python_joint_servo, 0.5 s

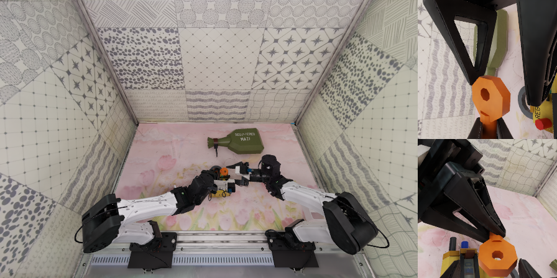R joints 28 76 30 29 -51 -33, 240 -32 184, 18 97 -19, 94 -11 31, 55. L joints -61 71 35 12 -28 63, 249 19 184, 79 -49 -37, -45 -6 -89, 14. Camera -128 62 882, 63 0 -77, 0 -100 0
right.servo_j([0.487, 1.325, 0.517, 0.501, -0.895, -0.579])
right.gripper.move(0.055)
left.servo_j([-1.066, 1.234, 0.615, 0.212, -0.488, 1.100])
left.gripper.move(0.014)

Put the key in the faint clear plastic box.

right.servo_j([0.526, 1.370, 0.537, 0.576, -0.840, -0.538])
right.gripper.move(0.054)
left.gripper.move(0.000)
